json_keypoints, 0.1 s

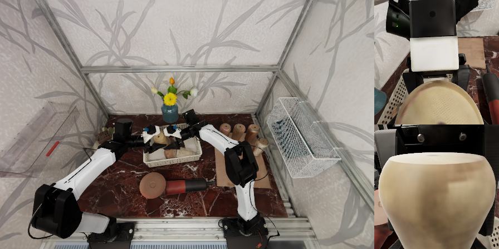R 349 59 219, -22 93 -31, 95 27 15, 59. L 341 67 260, 28 -89 -35, -96 -23 -19, 62. Camera -91 -45 878, 64 -1 -76, -4 -100 -1
{"right": {"points": [375.3, -51.7, 255.2, 311.5, 48.7, 212.7, 386.2, 70.2, 224.3]}, "left": {"points": [306.9, 173.6, 302.1, 301.5, 57.1, 252.4, 380.1, 75.9, 267.7]}}

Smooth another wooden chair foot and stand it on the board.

{"right": {"points": [375.2, -51.8, 255.2, 330.5, 54.1, 215.7, 367.2, 64.7, 221.4]}, "left": {"points": [306.9, 173.6, 302.1, 317.7, 60.9, 255.5, 363.9, 72.0, 264.6]}}
